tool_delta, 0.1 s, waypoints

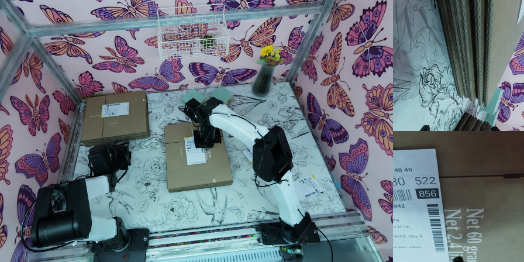R 21 784 406, -2 100 -7, 99 3 10, 0. L -317 810 424, 15 53 83, 3 -84 53, 48. Camera 876, -2 85 53, 100 3 0

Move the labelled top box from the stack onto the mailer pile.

R506549485506507498500 L452503490482458518501
